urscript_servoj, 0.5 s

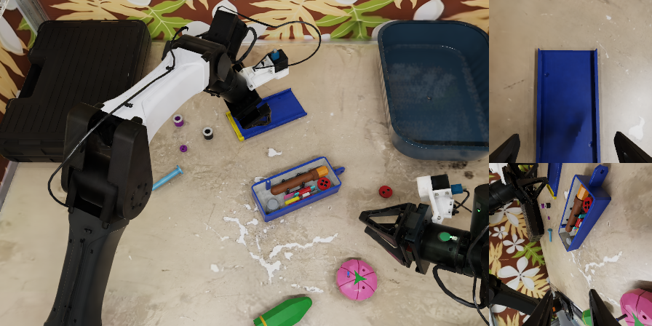R joints 9 49 19 -10 -42 60, 221 -152 120, 43 75 -50, -25 -43 -87, 36. L joints -22 142 124 -47 20 37, 513 38 51, 22 -45 -86, -90 -44 0, 92. Camera 18 24 703, 47 5 -88, 3 -100 -4
servoj([0.1647, 0.8628, 0.3342, -0.1745, -0.7294, 1.0495]) # right
rq_move(156) # right
servoj([-0.3822, 2.4778, 2.1668, -0.8271, 0.3426, 0.6528]) # left
rq_move(2) # left

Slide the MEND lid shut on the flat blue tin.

rq_move(158) # right
servoj([-0.3822, 2.4778, 2.1547, -0.8261, 0.3426, 0.6528]) # left
rq_move(1) # left
